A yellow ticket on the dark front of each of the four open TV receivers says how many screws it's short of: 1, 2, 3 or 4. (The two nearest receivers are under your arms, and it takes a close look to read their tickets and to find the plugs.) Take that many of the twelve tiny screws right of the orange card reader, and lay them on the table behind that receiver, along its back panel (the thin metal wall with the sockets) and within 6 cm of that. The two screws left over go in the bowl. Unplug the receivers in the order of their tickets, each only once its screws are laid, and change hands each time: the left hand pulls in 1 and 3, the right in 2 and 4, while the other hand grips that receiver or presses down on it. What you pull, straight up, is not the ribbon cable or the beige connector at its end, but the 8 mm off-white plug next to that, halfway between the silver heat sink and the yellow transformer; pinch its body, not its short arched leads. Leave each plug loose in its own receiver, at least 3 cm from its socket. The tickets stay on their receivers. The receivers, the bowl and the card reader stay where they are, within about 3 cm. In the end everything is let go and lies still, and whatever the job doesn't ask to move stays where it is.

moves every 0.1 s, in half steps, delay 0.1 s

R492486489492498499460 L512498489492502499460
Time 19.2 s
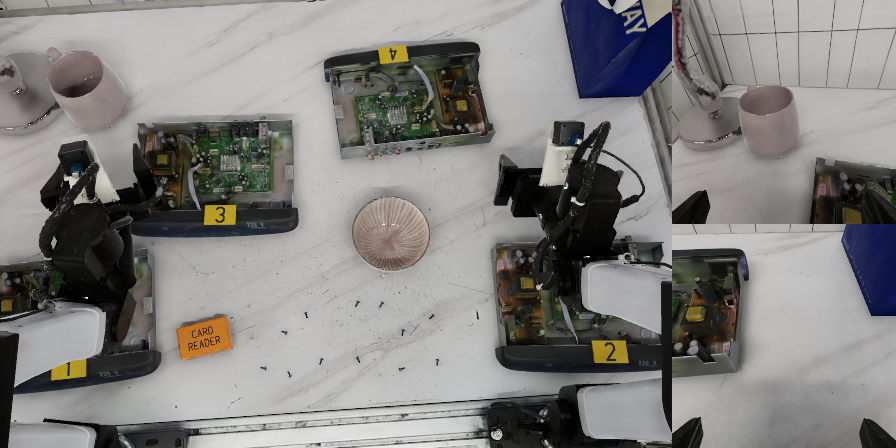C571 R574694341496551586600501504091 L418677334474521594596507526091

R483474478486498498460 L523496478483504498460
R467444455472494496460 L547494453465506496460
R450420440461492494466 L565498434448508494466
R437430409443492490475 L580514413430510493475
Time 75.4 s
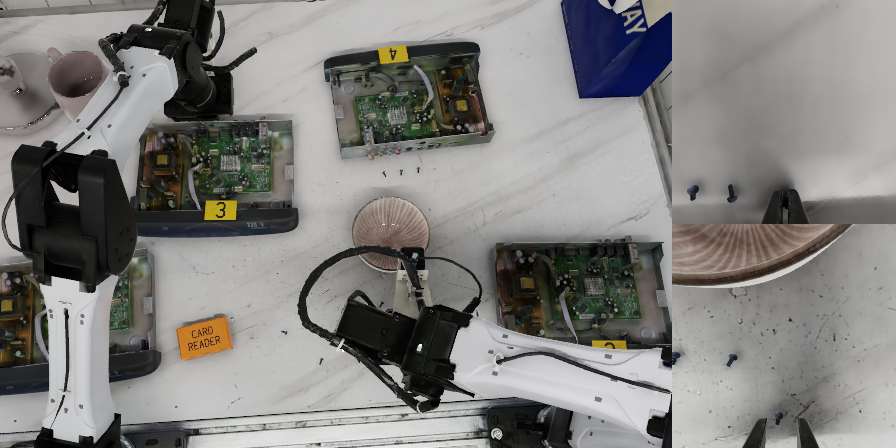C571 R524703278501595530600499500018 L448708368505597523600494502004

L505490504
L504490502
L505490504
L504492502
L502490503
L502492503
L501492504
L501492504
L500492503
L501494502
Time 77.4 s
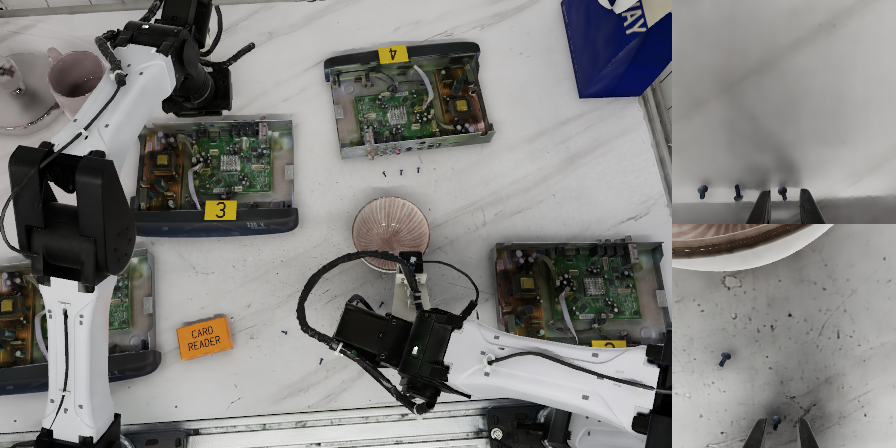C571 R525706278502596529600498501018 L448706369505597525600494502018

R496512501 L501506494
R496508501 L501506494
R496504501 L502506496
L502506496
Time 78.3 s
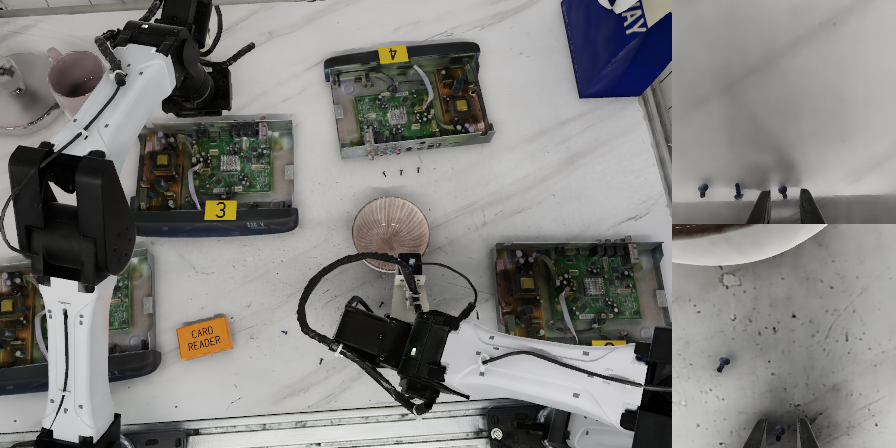C571 R524707278501595530600499500018 L448706369505597524600494502018

L500504497
L500504497
L500504497
L500504497
L499504498
L499504498
L499504498
L500504497
L500504497
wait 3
R500500500500500500482
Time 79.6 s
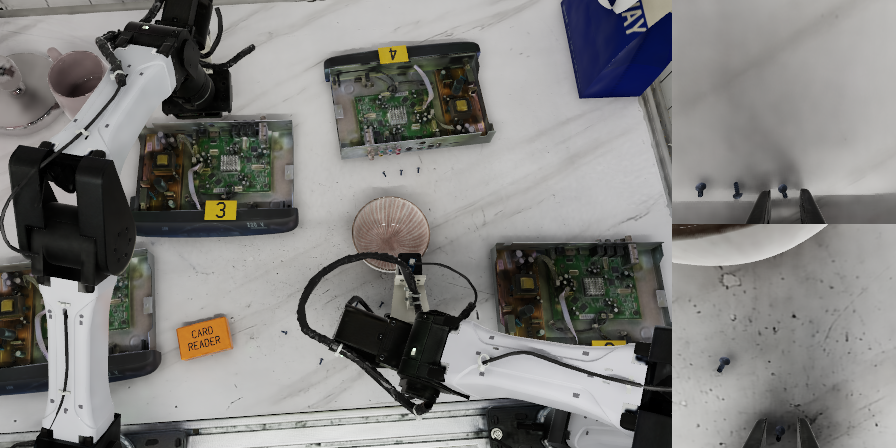C571 R524707278501595530600499500018 L448707368505597524600494502018

R500500500500500500482
R504500499500500500495
R506500498
R508500497
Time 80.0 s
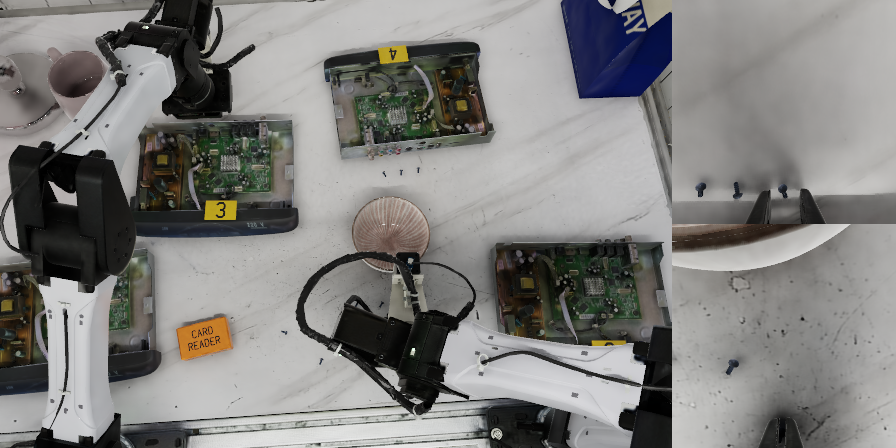C571 R523707278499595530600501500004 L448707368505597524600494502018

R509500498
R506500498
R506500498
R506500498
R506500498
R506500498
R504500499
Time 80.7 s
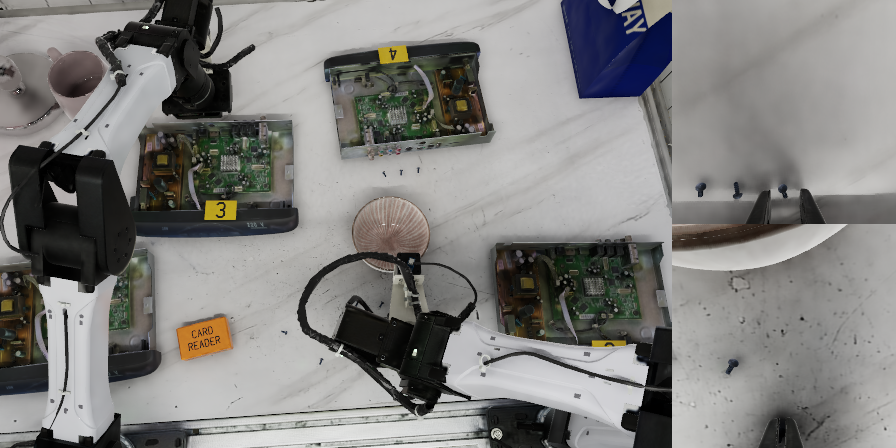C571 R523707278499595530600501500004 L448707368505597524600494502018

R504500499
R504500499
R504500499
R504500499
R504500499
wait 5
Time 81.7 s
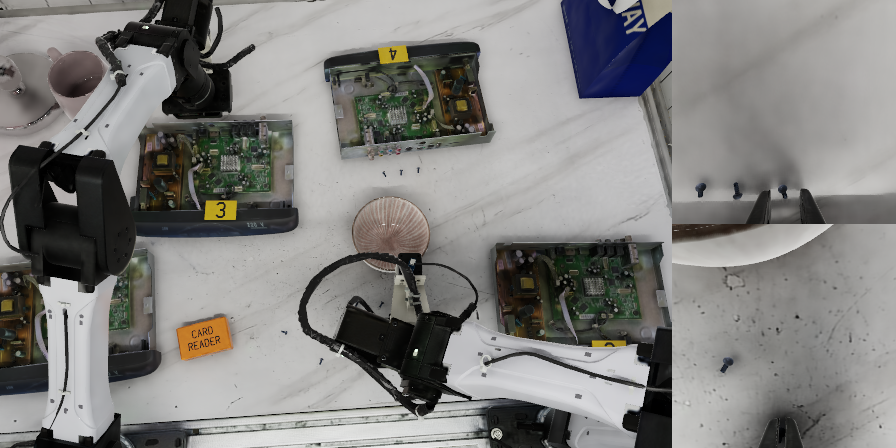C571 R524707278500595530600500500004 L448707368505597524600494502018

hold
R499492498 L500490500
R500484500 L500480500
R500458500498500497497 L500454497498510501500
R494432505495500496497 L500430497498522504500
R501406524492500499497 L511406474498542507500
R515392541490500500497 L519404446493556510500
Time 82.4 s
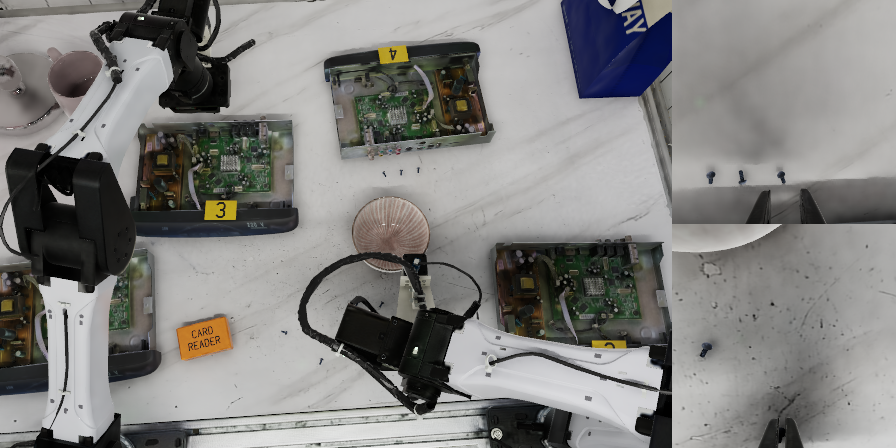C571 R526701277505596526600495500004 L449699370506596526600495494018

R566414568484500499497 L528430407488560511500
R598438581482496499497 L536446391487558510500
R618466592481492502497 L546470378489556508500
R615478597484484505497 L550484386493554508500
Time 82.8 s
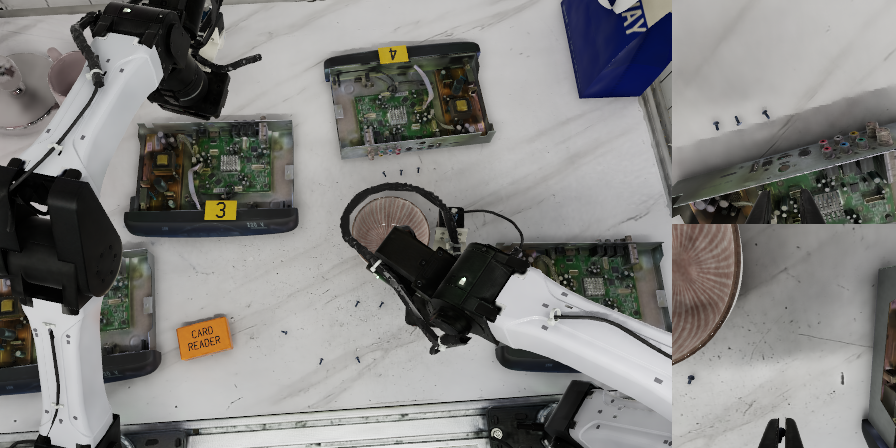C571 R542691289509598515599492491004 L452690354507598517595499468018

R605484601486478508497 L548492384495556506500
R600484610489474508497 L550492390501556504500
R589492613492474509497 L555488387502560503500
R582500611494474509497 L559486379502562503500
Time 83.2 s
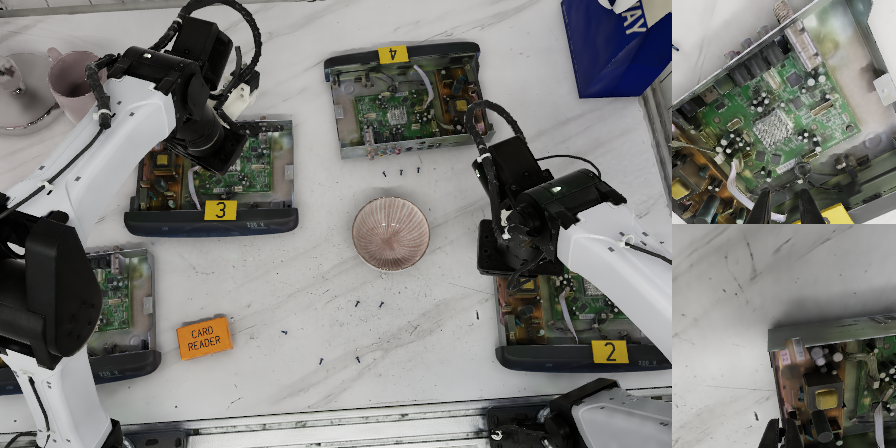C571 R563691303508600503599492491004 L459690333506599510582500442018

R564514592497476510497 L563488373501564504500
R547524580500478510497 L561490367499566506500
R524542562504482512497 L557494363498566507500
R509556556507488512497 L555496359496566508500
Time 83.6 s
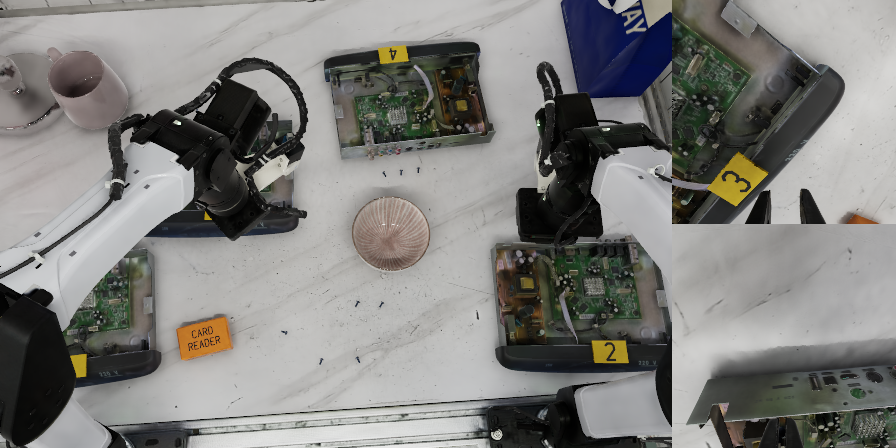C571 R574696310505600493600495497004 L470689311507600507557501418018

R500550550513492510497 L550500360497564510500
R498552541513494508497 L548504360496562511500
R498554534511496504497 L534520382497556512500
R498560534511496504497 L524534405495552514500
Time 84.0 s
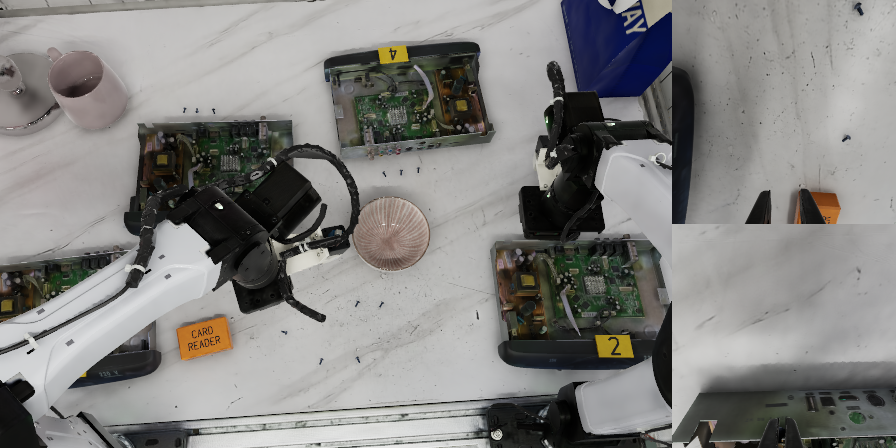C571 R574698312502600494600498500004 L480689287506600502524501403018

R498562534510496503497 L511556437497548512500
R499562538510498503497 L507570460497548510500
R497560540512498503497 L506568481498540507500
R497558540512498503497 L506564495498532507500
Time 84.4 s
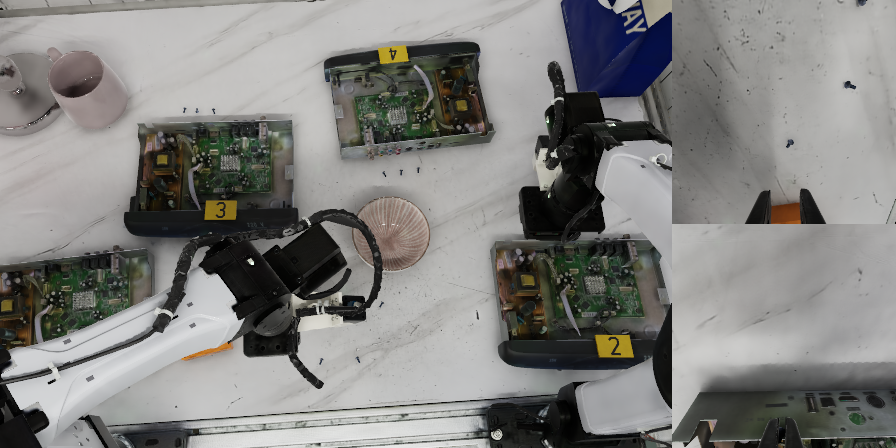C571 R574698312502600494600498500004 L481698278501600499501499400018

R498556541512498503497 L507546502499522506500
R497560540512498503497 L504534502501516504500
R497560540512498503497 L500522500501510504500
R497558540512498503497 L498516497499508506500
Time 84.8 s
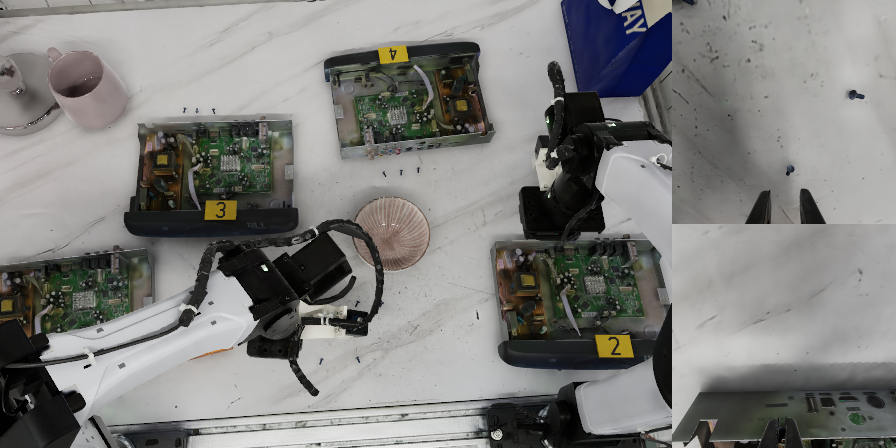C571 R574698312502600494600498500004 L482702279502600500492500400018

R497560540512498503497 L495514496498504507500
R497560540512500503497 L494512495498504507500
R497560540512500503497 L494512495498502507500
R497560540511500502497 L494512495496502508500
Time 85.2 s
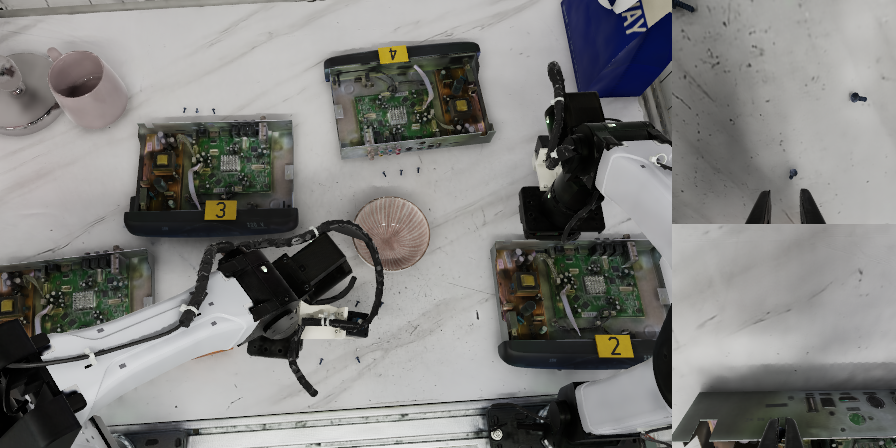C571 R574698312502600494600498501004 L482703279502600500491500400018

R497560540511500502497 L494512495498502507500
R497560540512500503497 L495506496
R498558541512500503497
R497558540512500503497
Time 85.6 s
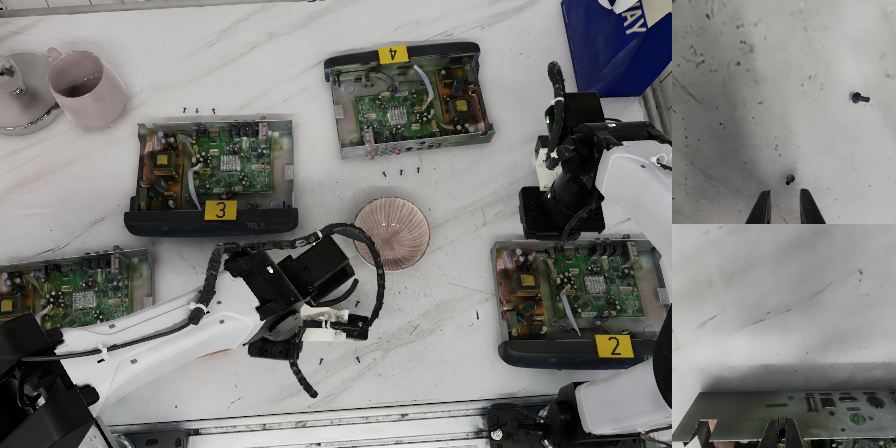C571 R574698312502600494600498501004 L482704279499600499490499401018

R497560540512500503497
R497558540512500503497
R497560540512500503515 L499506496
R497560540512500503515 L499512496
R497560540510500503512 L499516496
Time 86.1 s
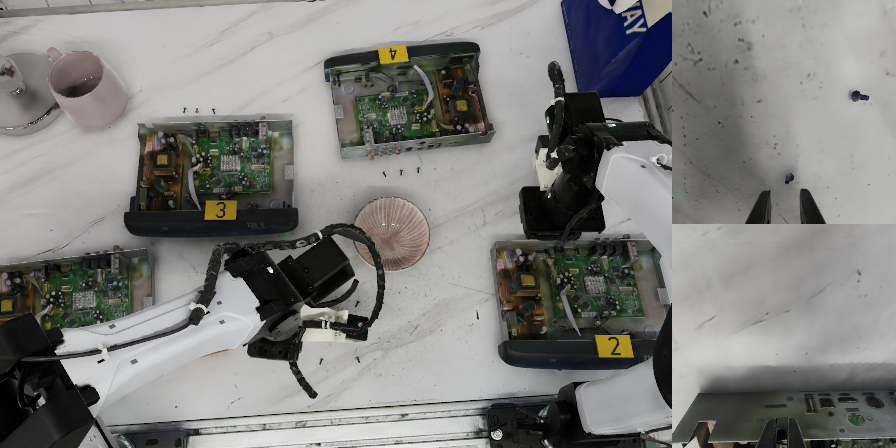C571 R575703312502600494600498500018 L482704278499600499490499401018

R495528536510498503500 L499520496
R497508530511498504500 L503522500
R496500525510498503500 L504520502
R499498518508500501500 L505518504
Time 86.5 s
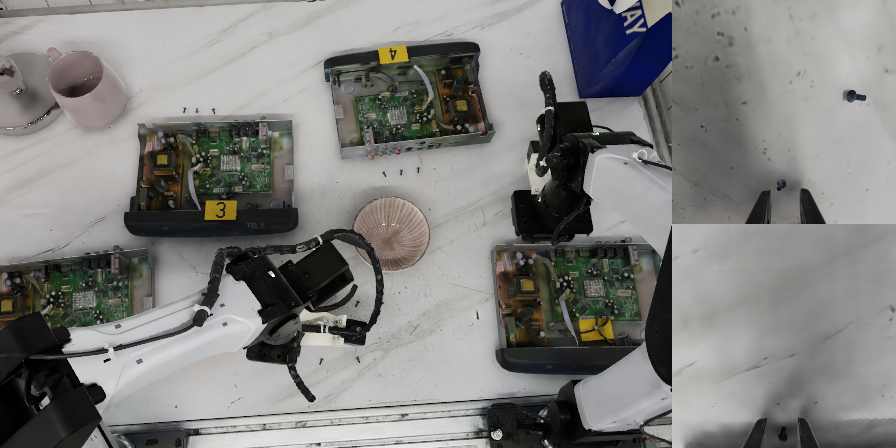C571 R574706315501600497600499501018 L481707277498600498489498401018

R501498512 L505514504
R502498506 L505510504
L505508504
L504506502
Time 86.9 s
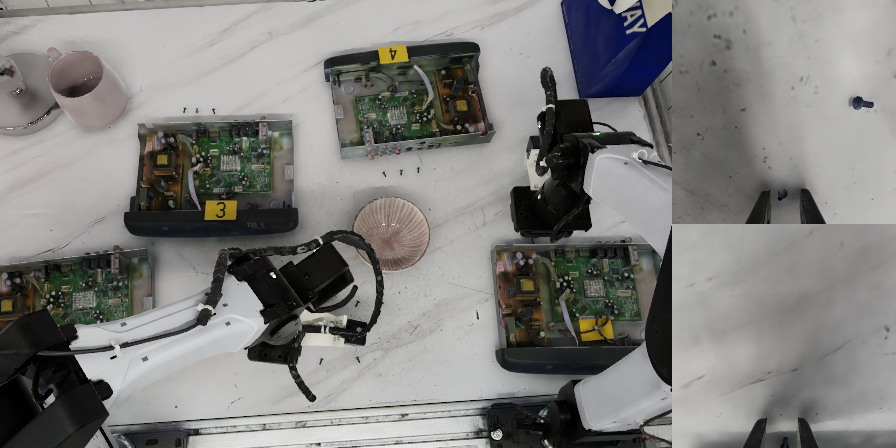C571 R574706316501600499600499501018 L481708277498600499489498401018

L504506502
L503506500
L501506502
L501504502
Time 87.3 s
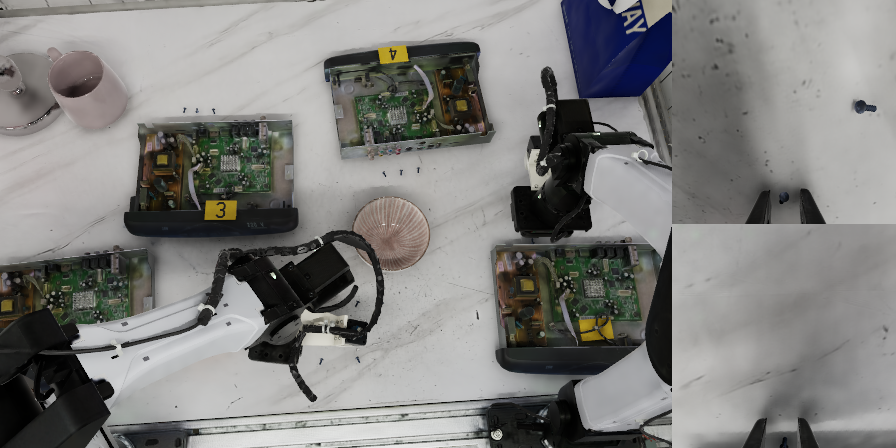C571 R574706316501600499600499501018 L481708277499600499489499401018

hold
hold
hold
L501500502499498498482
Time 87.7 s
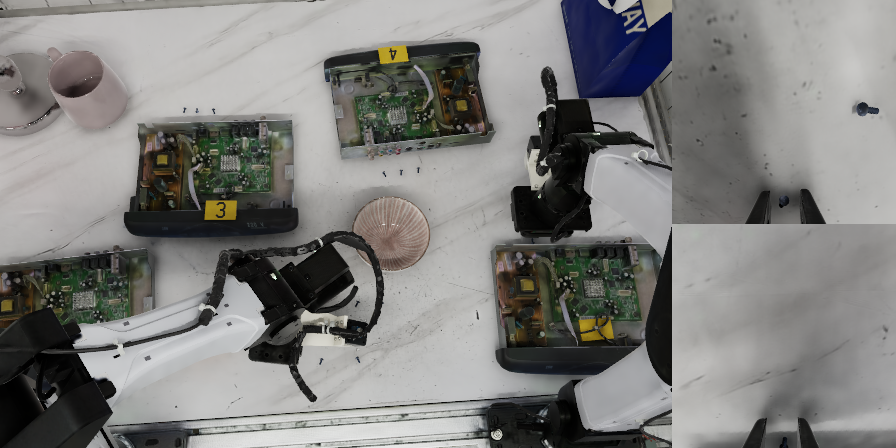C571 R574706316501600499600499501018 L481708278499600499489499401018

L501500502499498498482
L500500500497498500494
hold
hold
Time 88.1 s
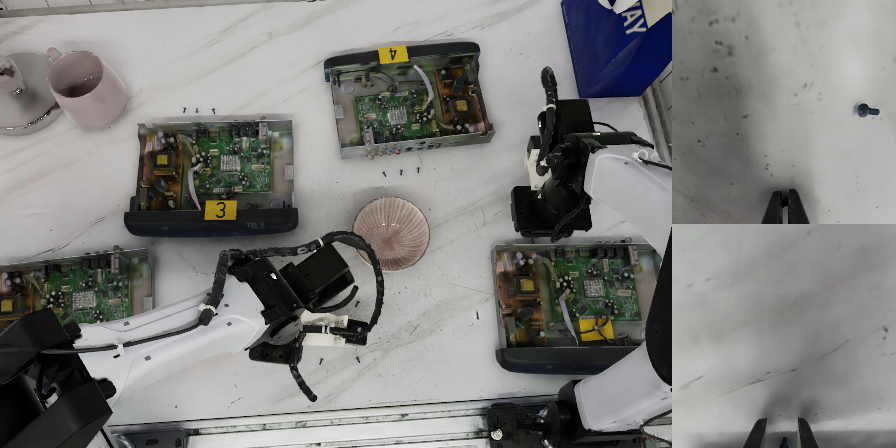C571 R574706316501600498600499501018 L482708278499600499489499401004

hold
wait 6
R500498507 L500492497
R500498513503500500500 L500484497
R498470511503496500500 L499454498500496500497
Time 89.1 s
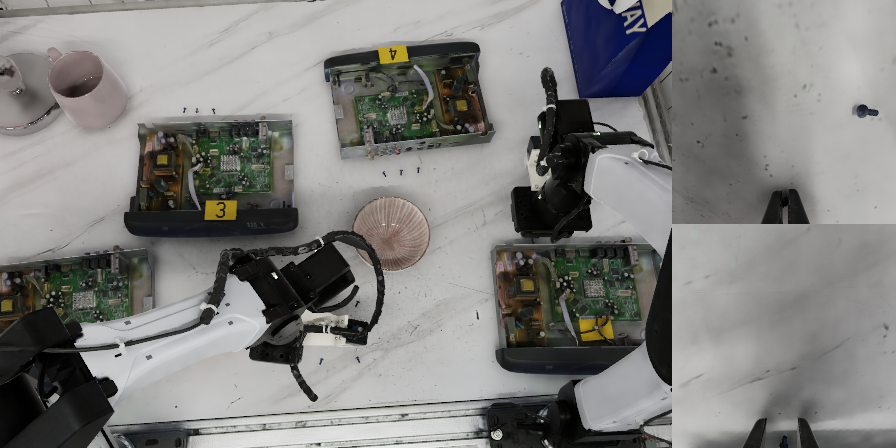C571 R574706316501600499600499501018 L482708277499600497489497401004

R498444507503492500500 L497426502503492500497
R475422486503486500500 L473400518504484499497
R453408467503482500500 L445388526504480499497
R417426432500478500500 L394408539503476500497
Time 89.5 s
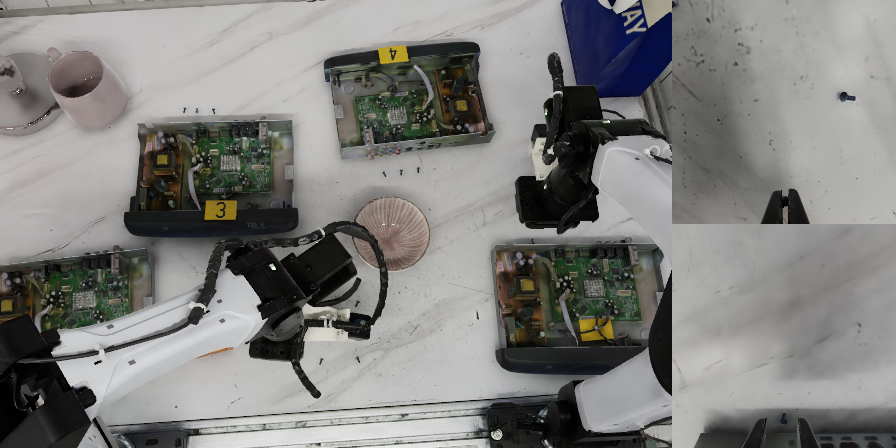C571 R572697317501600502600499504018 L480698279500600497496497400004

R387452409496478501500 L359436548502476503497
R373482393493482500500 L337466549501480504497
R376502383492488499500 L332484545499486506497
R378508386492494499500 L336492545499492506497
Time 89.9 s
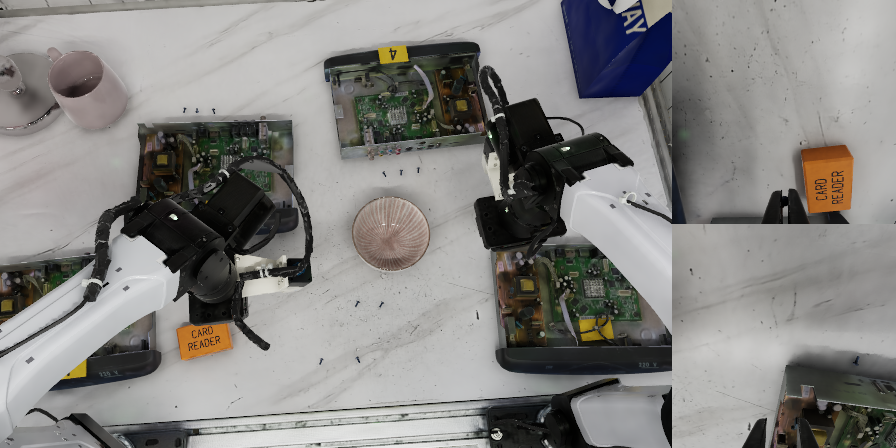C571 R552690303500600502598500522018 L457691290501600497517497402004

R380506392494496499500 L343492547501496504497
R379504398497498500500 L344492549502498503497
R379504398499498498500 L345492550502498503497
R381508404500500500500 L350490557502498503497
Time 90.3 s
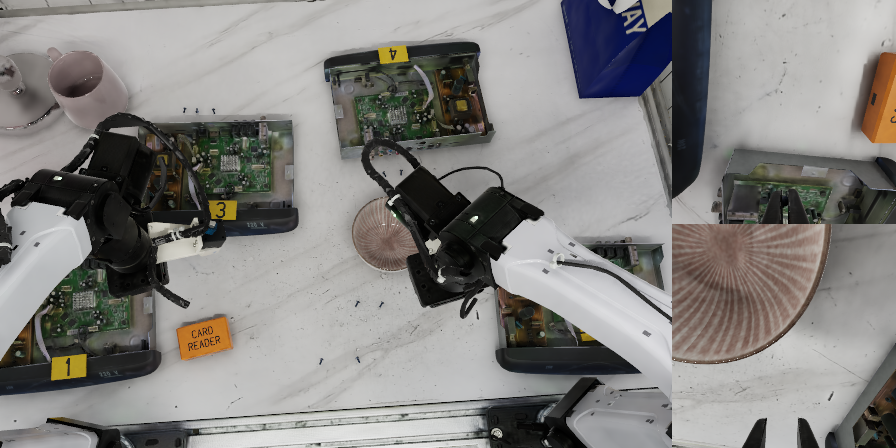C571 R531690286500600501594500533018 L431692298501600496530496405004

R380510412500502500500 L352490563502498503497
R397524429500502500500 L366496555502500503497
R411534444501502502500 L379504545502500503497
R435554463500500503500 L411518531502500503497
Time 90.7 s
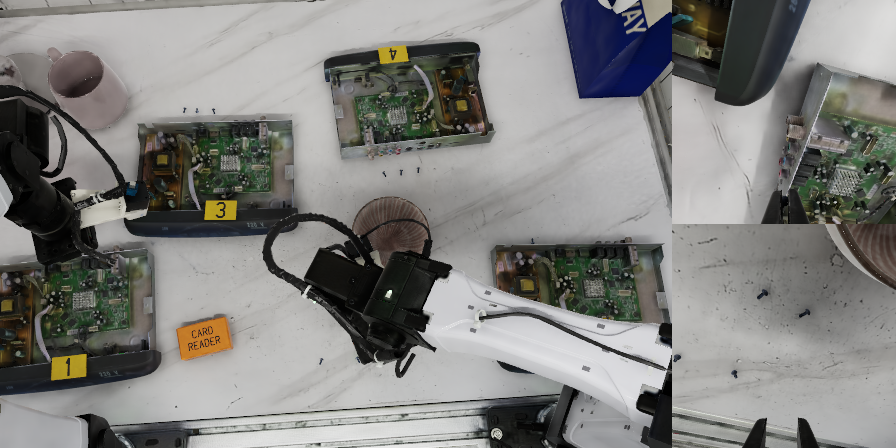C571 R514693272501600500592499539018 L408693308502600496539496408004

R448566474501498504500 L432526526502500503497
R463566487502496506500 L457542519504498505497
R478562491501496504500 L470552520506496505497
R488548494 L481548514506496505497
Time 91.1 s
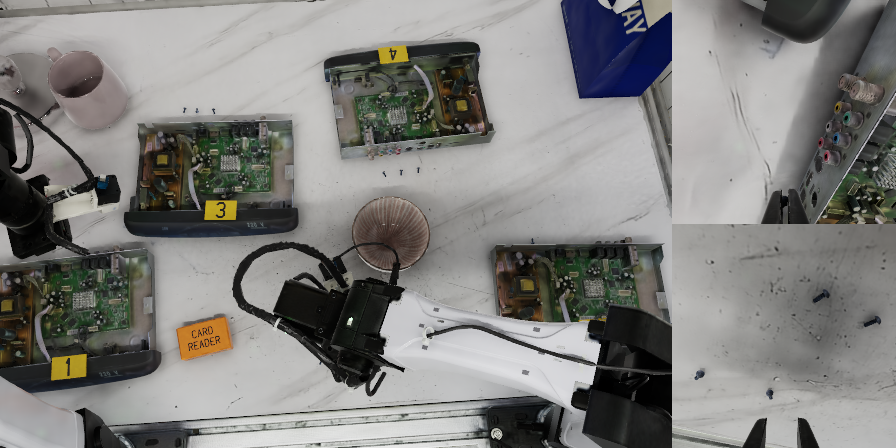C571 R509701269501600499592499540018 L400700311503600495542494409004

R490536497 L488546507505498504497
R492526496 L488532504505500504497
R496520495 L488522504505500504497
R501518494 L490514503
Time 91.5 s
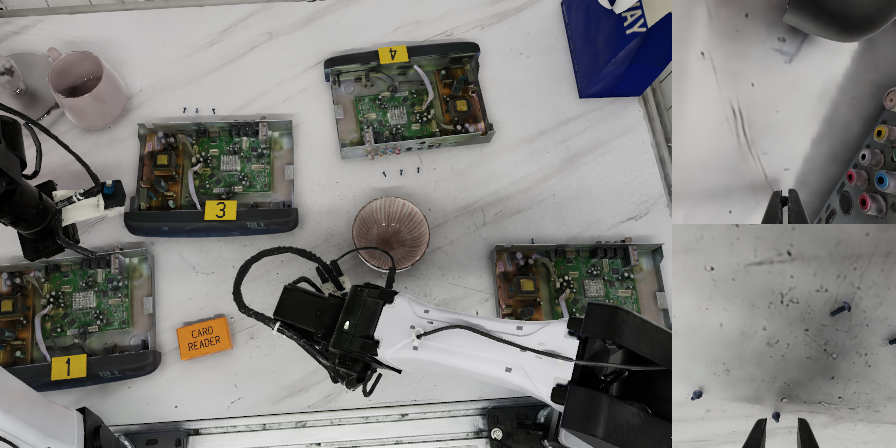C571 R507703270499600500592501540018 L400706311503600496542495409004

R502518493 L493510500
R504518492 L493506498
R504518492 L494504495
R505514494 L494502495
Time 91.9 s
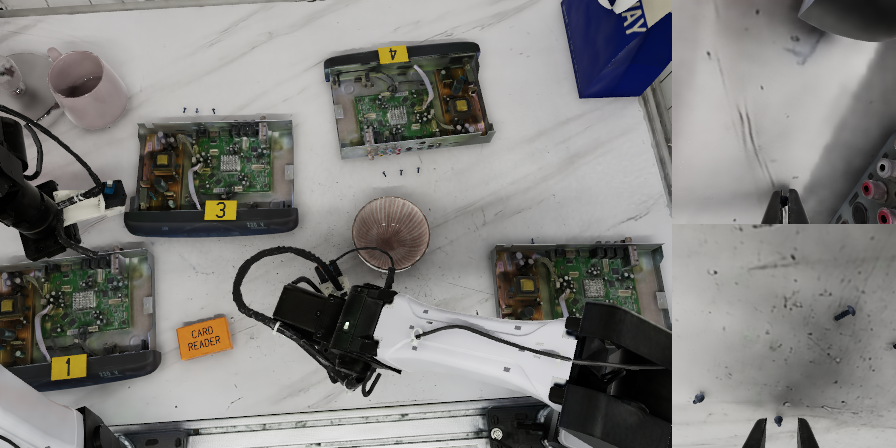C571 R508705270499600500592501540018 L399707312502600497542497409004

R501508494 L495502494
L495502494
L495500494
L495498496
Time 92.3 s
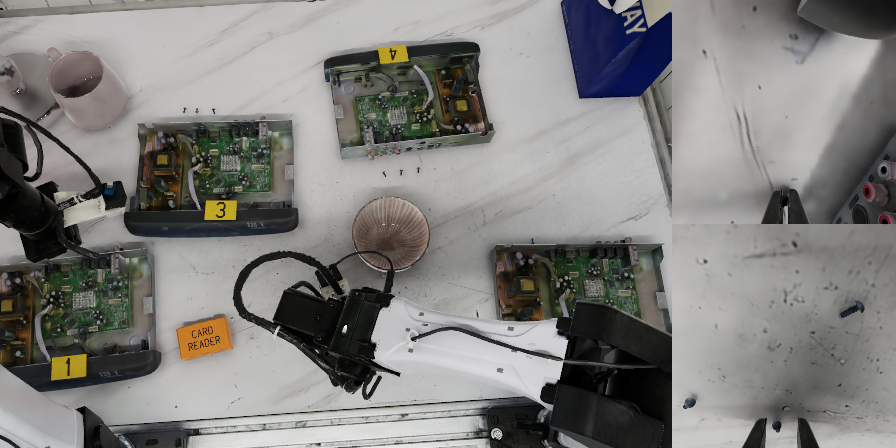C571 R508706269499600500591501541018 L399708311502600497543496410004

L496496498
L497496500
L498496501
L498496501
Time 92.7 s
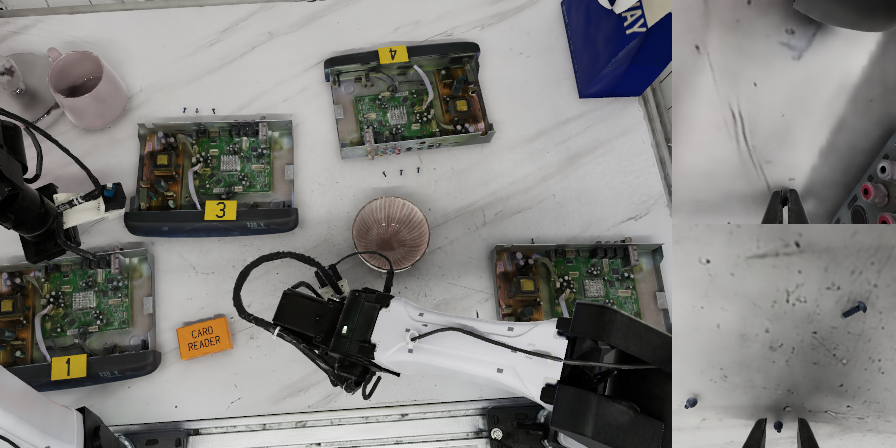C571 R508706269499600500591501541018 L399708311502600497542496409004

L498496501
L498496501
L498496501
L498496501
L498496501
L498496501
L501496502
L501496502
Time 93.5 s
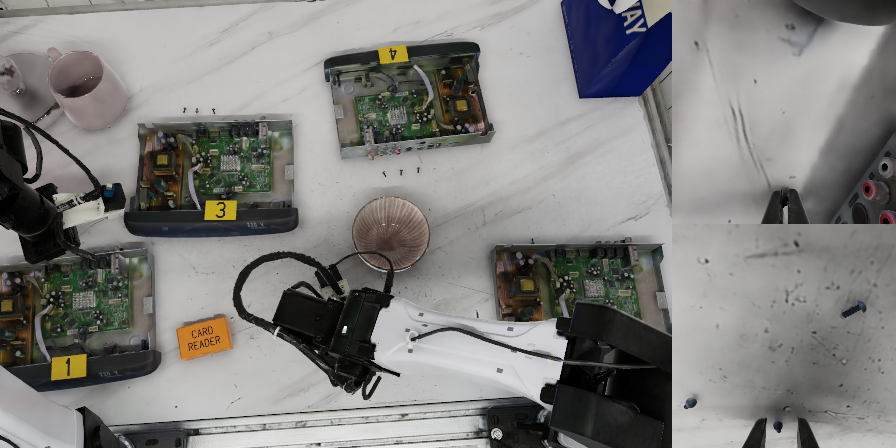C571 R508706269499600500591501541018 L399708311501600497542497409004

hold
hold
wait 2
R500506500502492499500 L500500500500500500515
R502512499502488499500 L500500500500500500515
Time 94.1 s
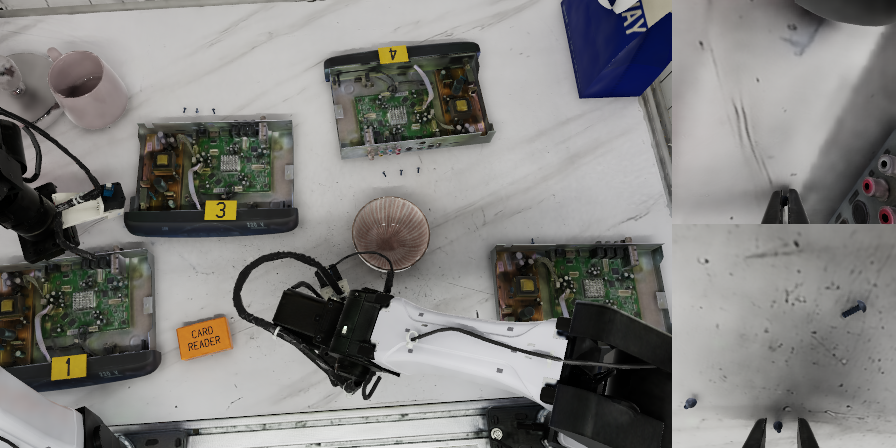C571 R508706269500600500591501541018 L399707311501600497542497409006

R502516499500484500500 L500500500500498500512
R498518501501486502500
R492516503502490503500
R494516505502492503500
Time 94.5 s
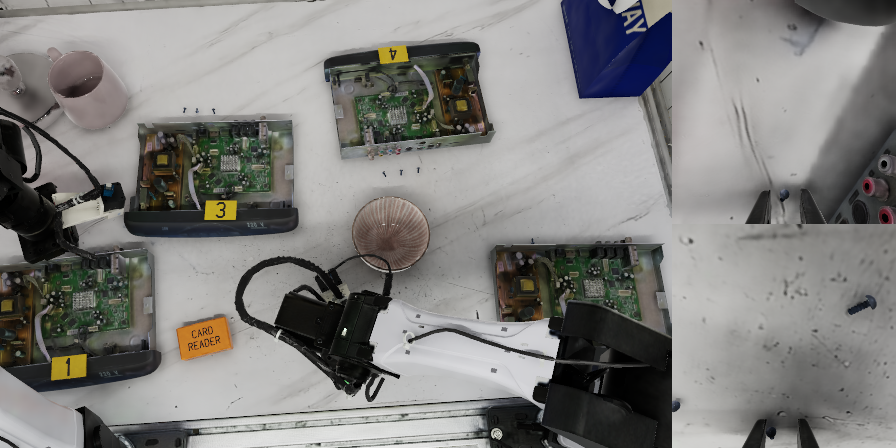C571 R509707268501600499589499545018 L399707311501600497542497409017

R495520504502494503500
R495520504502494503500
R495520504
R495520504
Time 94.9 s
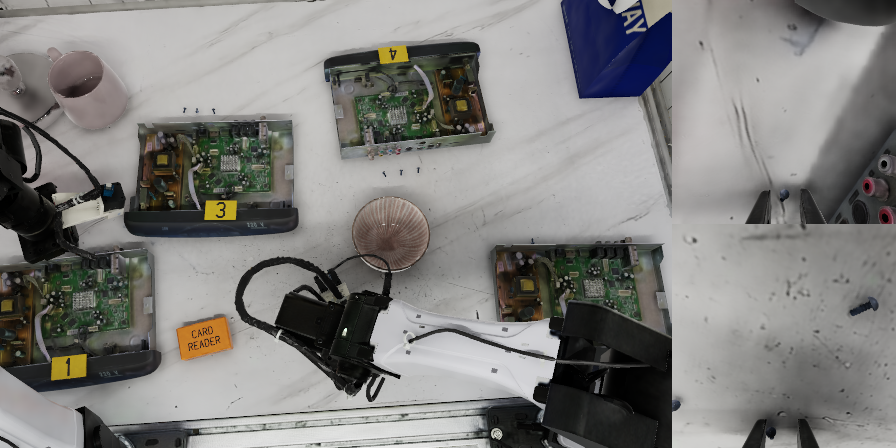C571 R509707268501600499589499546018 L399707311501600497543497410017

R495520504
R495520504
R495518504
R495518504
R495518504
R495518504501496502482
R495520504501496502482
R499520506503496500494
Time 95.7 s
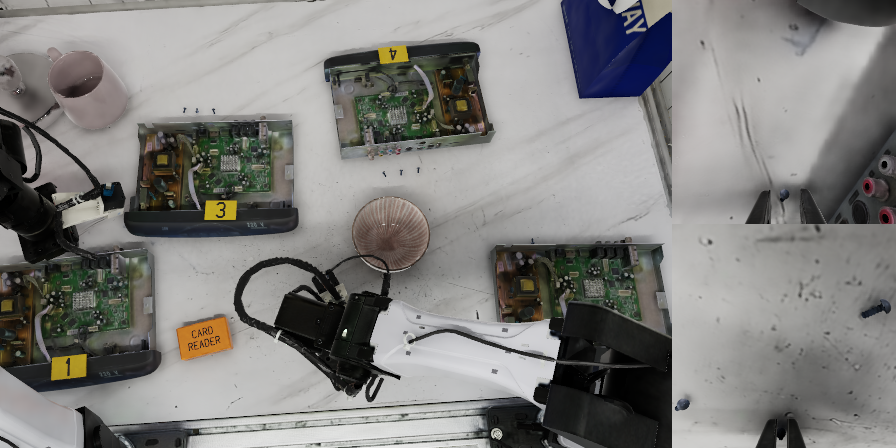C571 R508707268499600499589501546004 L399707311501600497543497410017

R502516506
R502516506
R504516505
R504516505
R502518506
R502518506
R502516506
R502516506
R504516505
R502516506
R504518505
R502508506 L500490500
R502500506 L500480500
R505472506502502499497 L502450499500496500500
R506444508502506499497 L502422499500494500500
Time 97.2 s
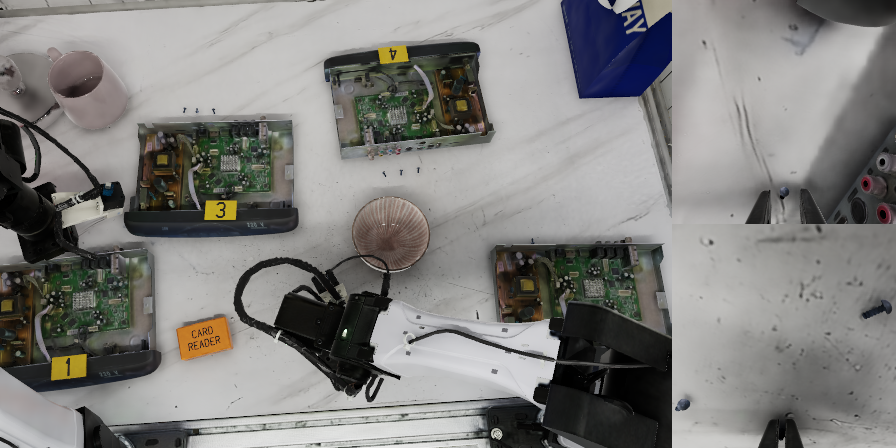C571 R508707268500600499589501546004 L399706311501600497543497410017

R522416526503512500497 L520390493500488500500
R533392545505518504497 L538374481497482500500
R572404576505524504497 L580398453493478498500
R605430597504524502497 L615426434489476496500
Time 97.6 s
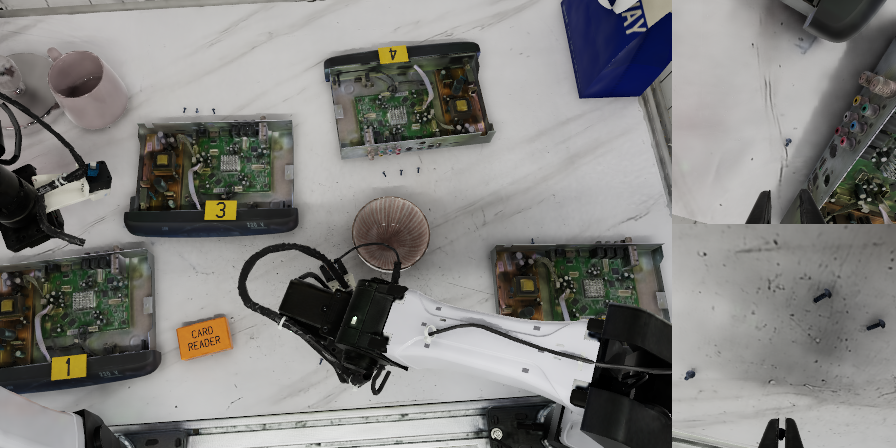C571 R512696273499600499592501538004 L402688312500600503549503413018

R628460604503520498497 L642464416486474495500
R636482603501514494497 L651492408485472496500
R632488601500508497497 L649506409488468497500
R626490603502506499497 L647506416492464499500
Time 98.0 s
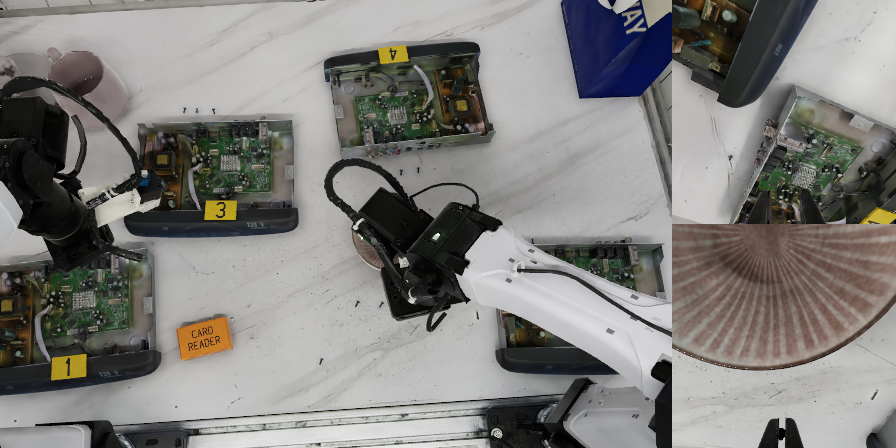C571 R533693291500600498598500520004 L428683300501600500553499415018

R625488604504504499497 L644504422494462499500
R622488604504502499497 L645502427496460501500
R608494599504500499497 L642504426494458502500
R597502597506500501497 L642506426495456504500
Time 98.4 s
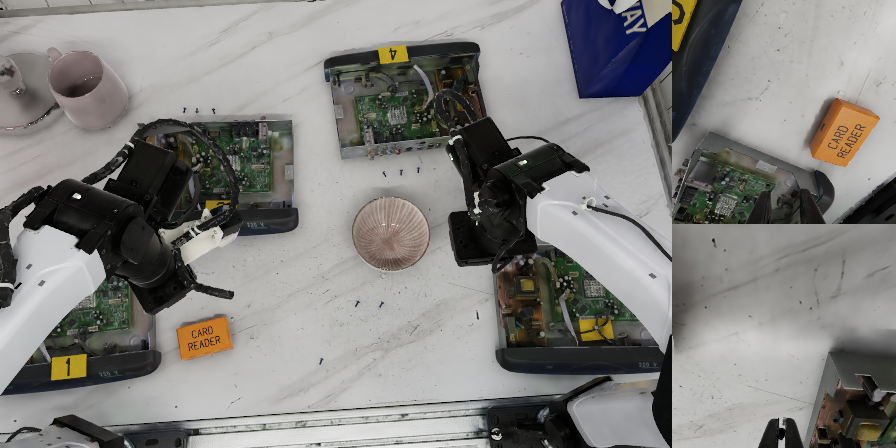C571 R554693306500600497600500508004 L453682288502600500560499420018

R572516576507498500497 L641506428495456504500
R552526566507500500497 L644504435495456504500
R530540550510502500497 L639510446500456503500
R518552544510504500497 L635516450501456502500
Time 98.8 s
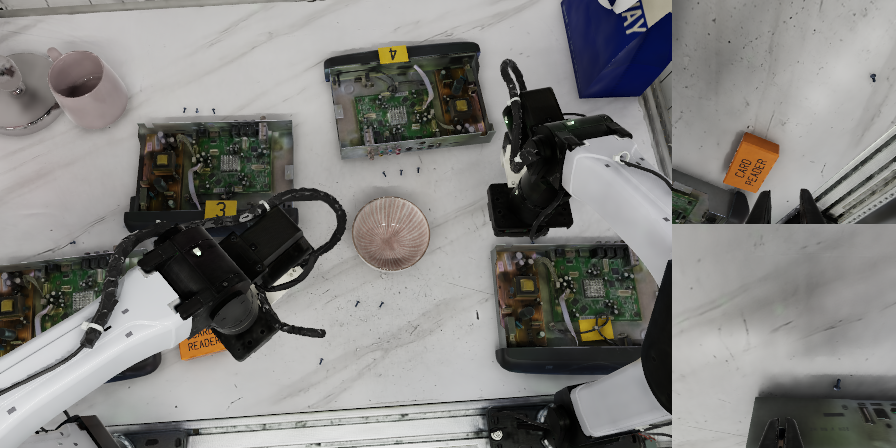C571 R564699314500600494600500504004 L477683275501600498568498427018

R511546534513502500497 L607538460501460502500
R508544524510502500497 L588554474500462500500
R506530521510500500497 L562578489502466499500
R505520524510500500497 L550594497503470498500
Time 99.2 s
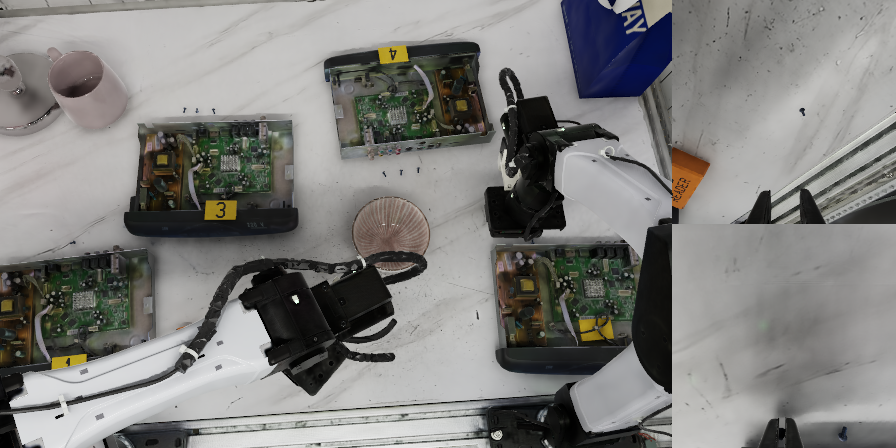C571 R565707315500600496600500503004 L491692268499600498580499440018

R506512521507500500497 L533590500503478498500
R506508518507500500497 L521580502502484499500
R506508515 L518554507502490496500
R506508515 L518536507502494496500
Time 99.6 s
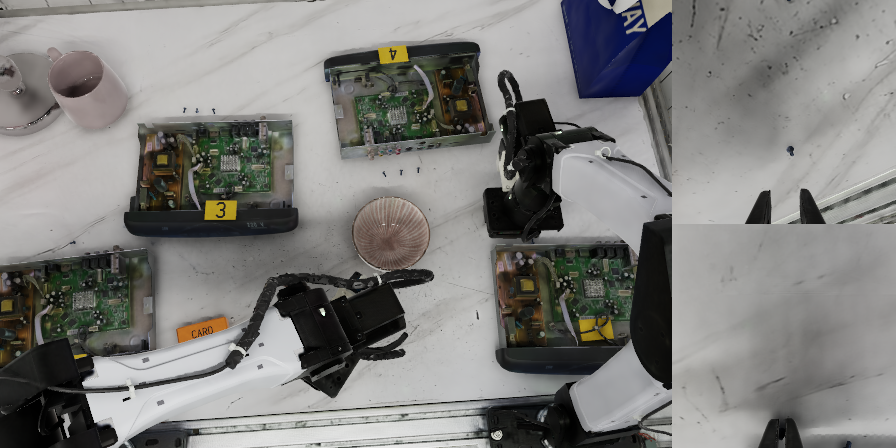C571 R564707316500600496600500503004 L493701267499600498584499446018

R506508515 L511526504
R506508515 L507520502
R506508515 L500520500
R506508515 L499520498
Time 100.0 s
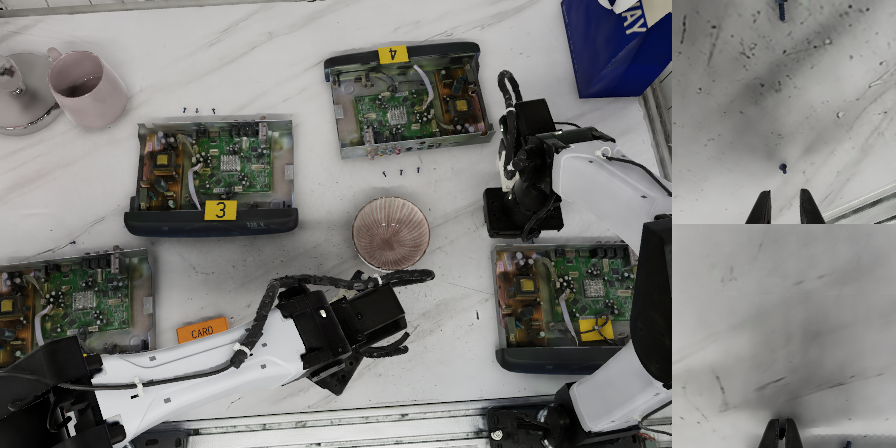C571 R564707316500600496600500503004 L495702268502600499585498447018

R506508515 L499520498
R506508515 L499516498
R506508515 L499508498
R506508515
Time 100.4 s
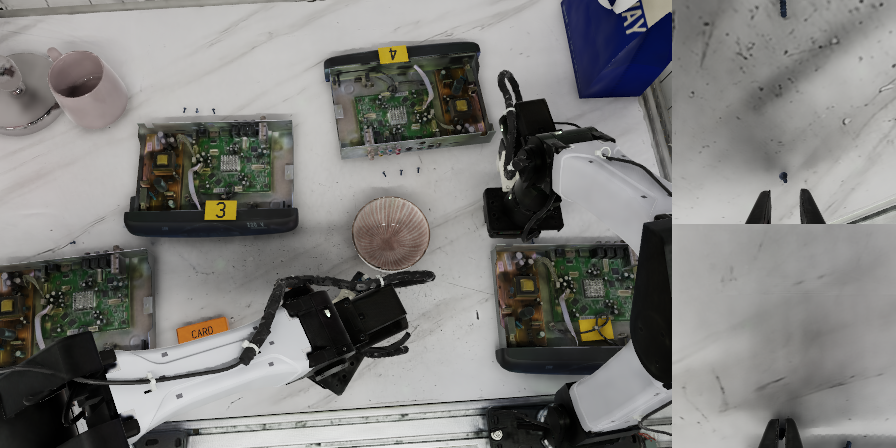C571 R564707316500600496600500503004 L495704268500600499585499447018

R506508515
R506508515
R506508515504500499515 L500508500
R506508515506500501515 L500512500
R506508515506500501512 L500518500
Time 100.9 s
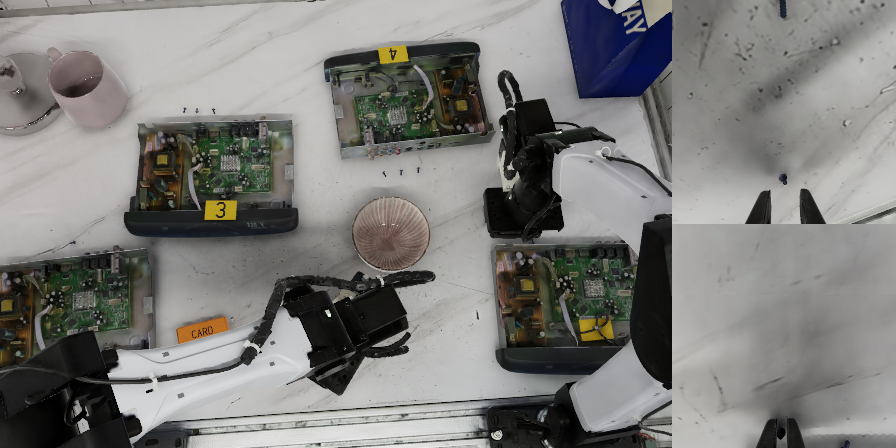C571 R566707316502600496600498503017 L495705268501600499585499447018

R496510515505500504500 L500518500
R496510515505498504500 L501518502
R496510515505498504500 L501514502
R496510515505498504500 L502512503
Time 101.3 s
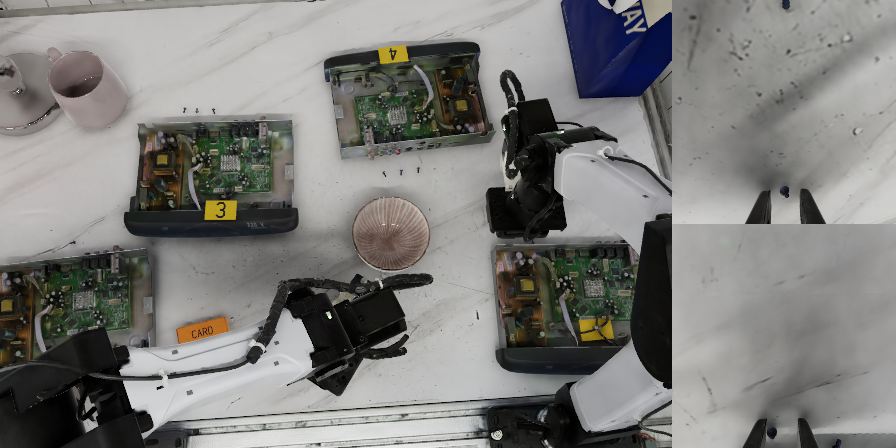C571 R566707316502600496600498503018 L494708268500600498585499447018

R496510515505498504500 L501508502
R496510515505498504500 L501504502
R496510515505498504500
R496508515505498504500
